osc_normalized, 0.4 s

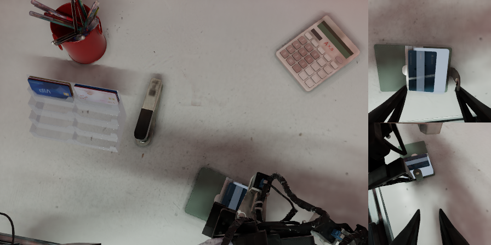R 161 -248 65, 31 59 -75, 88 -47 -1, 35. L 161 -109 39, 27 -2 -96, -16 -99 -2, 85. Camera 158 -5 817, 23 6 -97, 18 -98 -1

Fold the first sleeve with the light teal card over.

[0.000, 0.000, 0.000, 0.000, 0.000, 0.000, 0.21, 0.004, 0.033, -0.050, -0.024, -0.081, -0.055, -0.90]
